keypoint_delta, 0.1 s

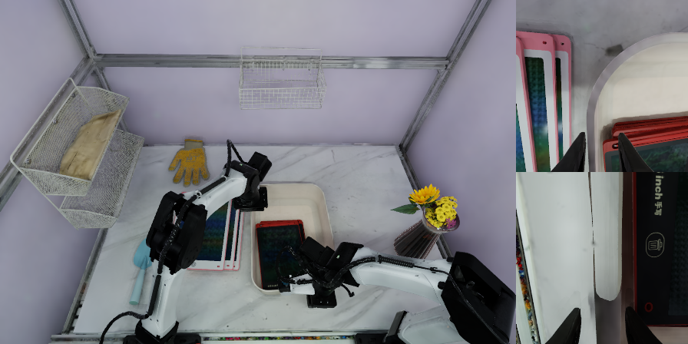R 157 862 252, -20 98 -5, -1 5 100, 39. L -5 826 525, 12 97 20, 99 -12 1, 30. Camera 895, 1 77 63, 100 -1 0

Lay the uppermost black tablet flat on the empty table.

R500500500500501504500500495 L501501509506497505497499506
